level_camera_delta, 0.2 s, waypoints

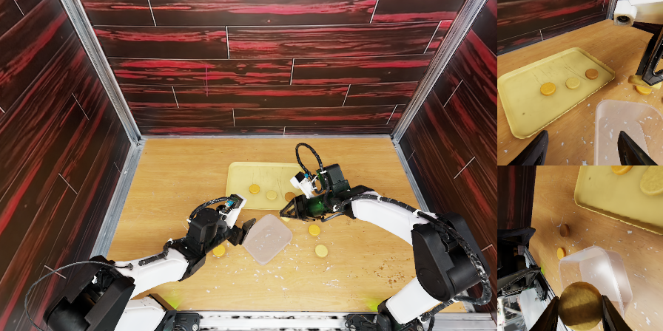R 110 760 409, -78 62 8, 61 74 28, 40. L -23 755 403, 62 38 69, 75 -2 -66, 65. Camera 885, -1 78 62, 100 1 0

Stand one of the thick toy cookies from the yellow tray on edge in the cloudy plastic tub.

R495483491500497509494 L568484478504531499499
